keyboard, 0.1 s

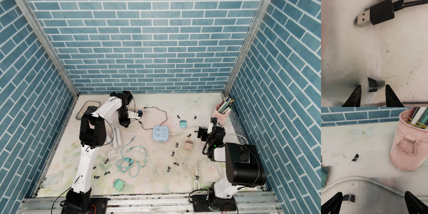R 287 819 518, 7 47 88, 100 1 -9, 92. L -225 863 584, -1 100 -1, 27 -1 -96, 36. Camera 881, 0 76 65, 100 0 0

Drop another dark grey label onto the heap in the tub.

L> f3 s1 x1
